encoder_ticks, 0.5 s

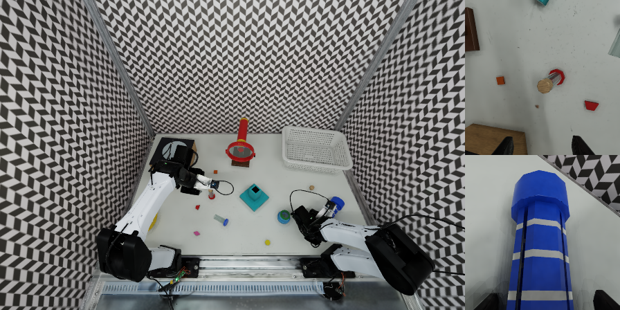R joints 32 71 13 -25 58 66, 188 -356 24, 49 -69 -53, -70 -68 24, 79. L joints -13 75 67 -59 12 89, 282 205 170, 29 -30 -91, -91 19 -36, 50. Camera -118 68 881, 62 0 -79, 0 -100 0
2408,2855,2193,1769,2704,2802,79,1901,2907,2812,1373,2189,3062,50

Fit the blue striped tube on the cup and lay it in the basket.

2401,2867,2196,1799,2707,2792,76,1901,2907,2812,1373,2189,3062,50
